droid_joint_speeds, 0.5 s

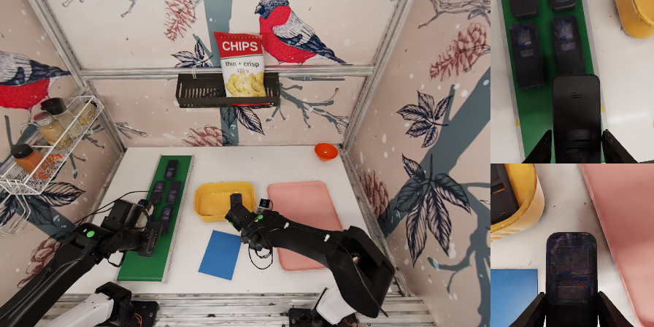R joints 52 87 54 -43 22 60, 238 -106 79, 43 -5 -90, -21 -98 -5, 46. L joints -18 47 40 -57 -5 -11, 191 254 125, 43 -5 -90, -12 -99 0, 46. Camera -131 -86 847, 68 4 -74, 4 -100 -1

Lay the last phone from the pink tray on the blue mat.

[0.30, 0.34, 0.37, -0.22, 0.04, 0.56, 0.60, 0.50, -0.15, -0.09, -0.01, 0.12, 0.31, 0.60]
